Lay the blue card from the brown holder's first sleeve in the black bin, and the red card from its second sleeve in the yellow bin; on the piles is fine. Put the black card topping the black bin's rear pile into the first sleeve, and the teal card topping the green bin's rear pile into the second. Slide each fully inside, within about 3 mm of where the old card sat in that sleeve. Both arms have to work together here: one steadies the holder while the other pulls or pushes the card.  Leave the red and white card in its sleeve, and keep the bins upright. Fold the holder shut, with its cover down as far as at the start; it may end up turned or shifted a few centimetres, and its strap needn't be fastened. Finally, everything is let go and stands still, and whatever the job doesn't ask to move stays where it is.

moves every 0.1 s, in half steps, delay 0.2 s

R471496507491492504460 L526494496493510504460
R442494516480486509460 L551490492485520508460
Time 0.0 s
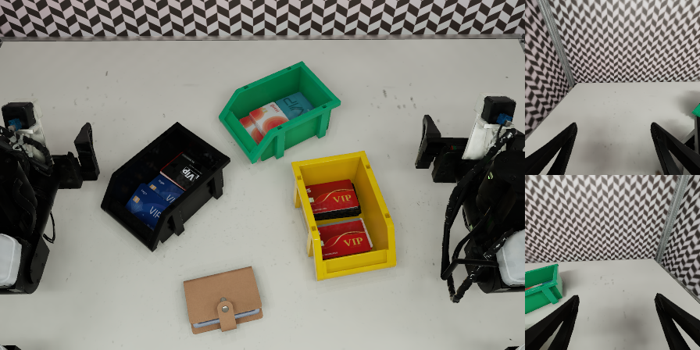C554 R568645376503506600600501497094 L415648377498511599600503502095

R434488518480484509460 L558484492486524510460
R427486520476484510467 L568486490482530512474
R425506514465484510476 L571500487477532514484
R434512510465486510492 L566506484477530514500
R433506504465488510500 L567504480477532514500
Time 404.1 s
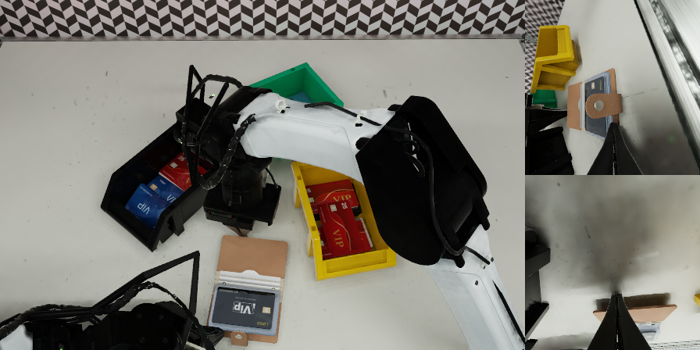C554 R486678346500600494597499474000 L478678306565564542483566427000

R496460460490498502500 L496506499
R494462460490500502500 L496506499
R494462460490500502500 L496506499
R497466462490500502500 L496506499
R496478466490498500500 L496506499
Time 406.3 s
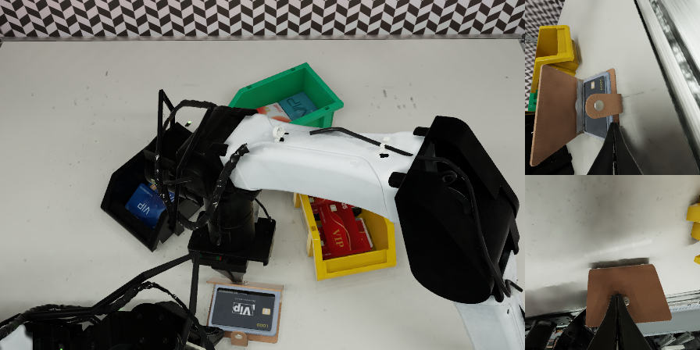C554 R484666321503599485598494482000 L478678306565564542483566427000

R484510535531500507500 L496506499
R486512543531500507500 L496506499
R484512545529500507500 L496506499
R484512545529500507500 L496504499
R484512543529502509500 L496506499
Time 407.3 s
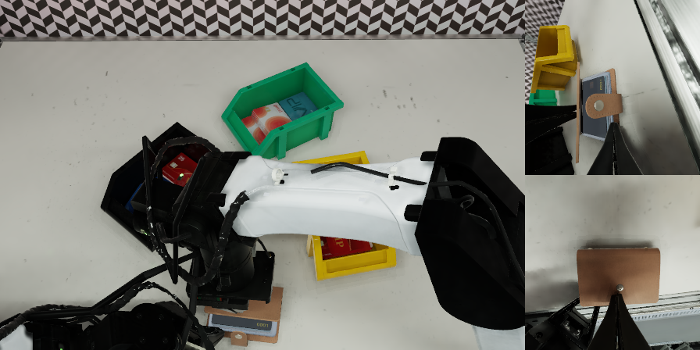C554 R484668312505600492599494489000 L478678306565564542483566427000

R485502557525504508500 L496506499
R485502557525504508500 L496506499
R486502551523504509500 L496506499
R487500540518504506500 L496506499
R491500531512502505500 L496506499
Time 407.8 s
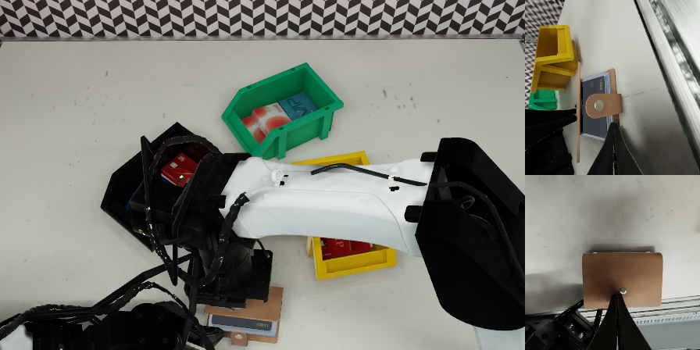C554 R483668314504600496599496489000 L478678306565564542483566427000

R495498520507502504500 L496506499
R496498509 L496506499
L496506499
R501500496 L496506499
R503502495 L496506499
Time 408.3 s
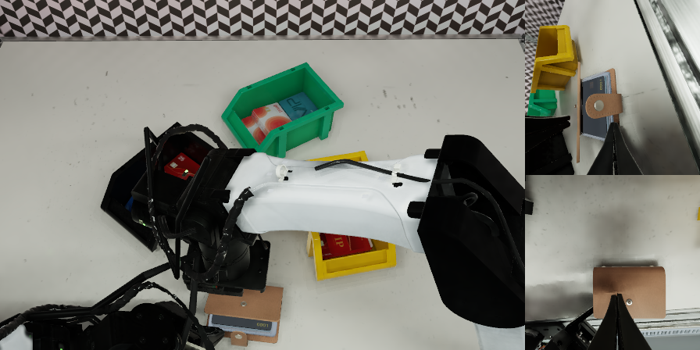C554 R482668319501600503599500487000 L478678306565564542483566427000

R503502495 L496506499
L496506499
L496506499
L496506499
L493500496
L490496494
L487494491
L487492491
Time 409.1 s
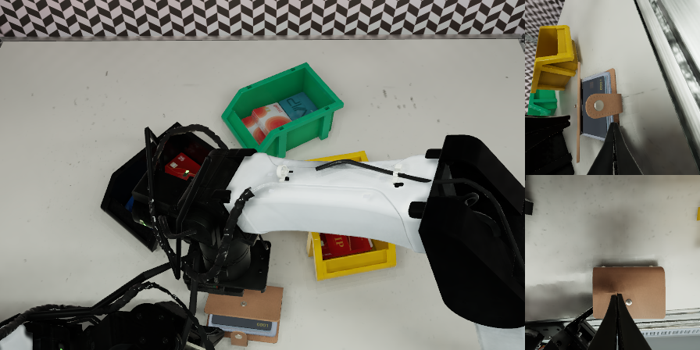C554 R482668318501600503599500487000 L478678306565564542482566427000

L489486490
L492480492
L496470493
L501464494498498492500
L503454495492498492500
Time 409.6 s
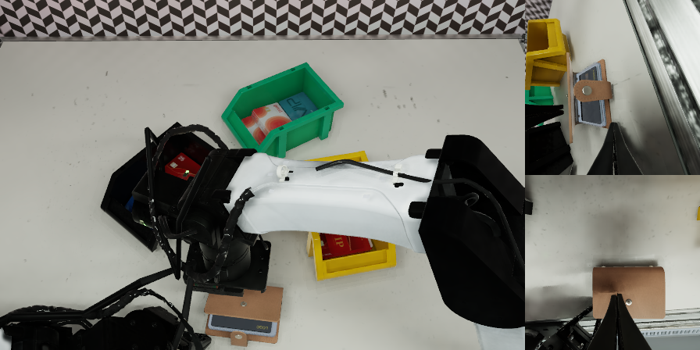C554 R482668318501600503599500487000 L473679304560568541477564426000

L505444497484496492500
R502510491501500498500 L509432496479496489500
R502520483504500499500 L516422496476496485500
R500522484 L515412494475498481500
R493518487 L513410493475500481500
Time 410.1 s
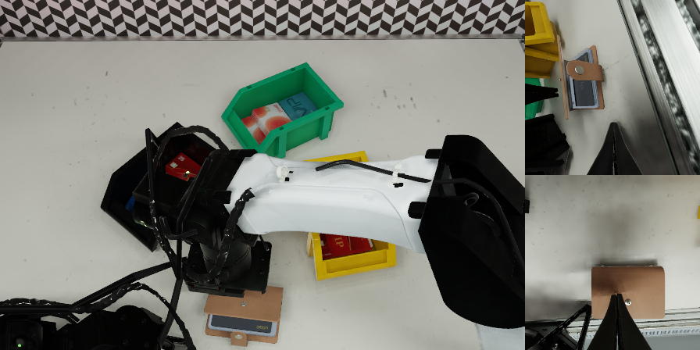C554 R483669318502600502599499487000 L466677302554576536474556421000

R485508496505500505500 L519418493481500480500
R485506499505502503500 L521422493485504479500
R487506499505502503500 L523426494489504478500
R489506498 L529422501494502475500
R491508498 L536420506497504472500
